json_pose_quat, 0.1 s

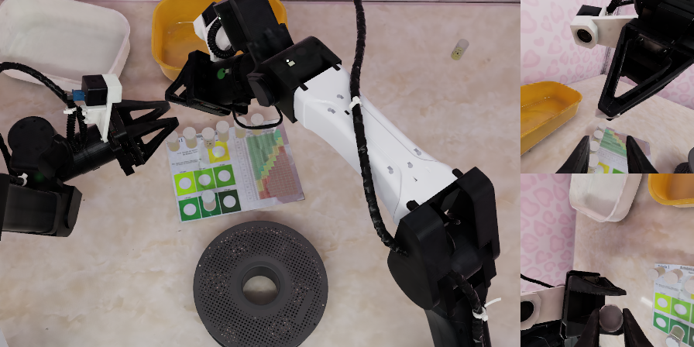R 428 93 188, 17 74 -65, 15 -67 -73, 22. L 413 117 155, 44 -90 3, -87 -42 25, 36. Camera 20 -6 877, 38 -2 -92, -1 -100 2
{"right": {"position": [0.428, 0.093, 0.188], "rotation": [0.404, -0.908, -0.036, -0.107], "gripper": 0.022}, "left": {"position": [0.413, 0.117, 0.155], "rotation": [0.454, 0.634, -0.288, 0.556], "gripper": 0.036}}

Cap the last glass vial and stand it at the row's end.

{"right": {"gripper": 0.000}, "left": {"position": [0.420, 0.112, 0.172], "rotation": [0.448, 0.629, -0.292, 0.564], "gripper": 0.035}}
